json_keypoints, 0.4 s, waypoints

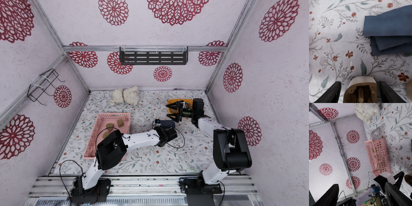R 384 -136 197, 27 95 -16, -26 -9 -96, 71. L 291 -34 34, 55 24 -80, 3 -96 -26, 59. Camera -52 -41 799, 64 -1 -77, -1 -100 0
{"right": {"points": [351.4, -250.3, 215.6, 395.7, -132.4, 240.6, 371.8, -140.2, 152.8]}, "left": {"points": [225.4, -62.0, 130.0, 292.4, -71.5, 23.4, 289.8, 4.4, 44.1]}}

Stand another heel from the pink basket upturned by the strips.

{"right": {"points": [351.4, -250.3, 215.6, 395.8, -132.4, 240.8, 371.8, -140.2, 152.6]}, "left": {"points": [223.6, -36.6, 192.8, 289.0, -60.9, 85.9, 283.8, 25.1, 98.6]}}
